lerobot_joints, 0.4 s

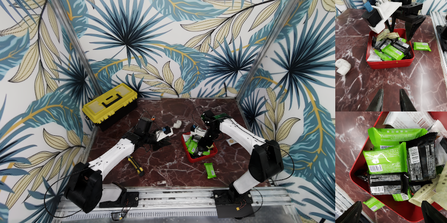R joints 21 93 72 -68 -11 -31, 257 -169 108, -8 17 -98, 78 -60 -17, 84. L joints -29 77 51 -21 41 35, 251 42 173, 12 -83 -55, -99 -16 2, 22. Camera -109 70 895, 62 -3 -78, -2 -100 2
{"right_j1.pos": 21.0, "right_j2.pos": 93.1, "right_j3.pos": 72.3, "right_j4.pos": -68.3, "right_j5.pos": -10.8, "right_j6.pos": -30.6, "right_grip.pos": 98, "left_j1.pos": -28.7, "left_j2.pos": 77.1, "left_j3.pos": 51.2, "left_j4.pos": -20.6, "left_j5.pos": 41.2, "left_j6.pos": 35.2, "left_grip.pos": 25}

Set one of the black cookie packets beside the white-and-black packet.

{"right_j1.pos": 21.2, "right_j2.pos": 92.3, "right_j3.pos": 71.9, "right_j4.pos": -69.9, "right_j5.pos": -11.8, "right_j6.pos": -30.9, "right_grip.pos": 99, "left_j1.pos": -28.7, "left_j2.pos": 77.1, "left_j3.pos": 51.2, "left_j4.pos": -20.6, "left_j5.pos": 41.2, "left_j6.pos": 35.2, "left_grip.pos": 26}
